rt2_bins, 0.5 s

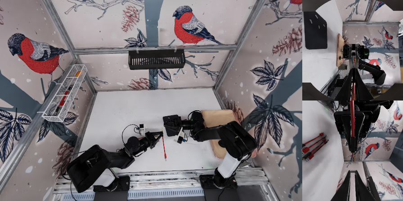R 284 -18 180, 3 100 -1, 2 1 100, 12. L 225 19 181, 50 -86 -2, 2 -1 100, 7. Camera -101 73 891, 64 0 -77, -2 -100 -1

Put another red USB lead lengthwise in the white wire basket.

0 124 135 128 128 128 128 255 128 128 127 129 129 128 255
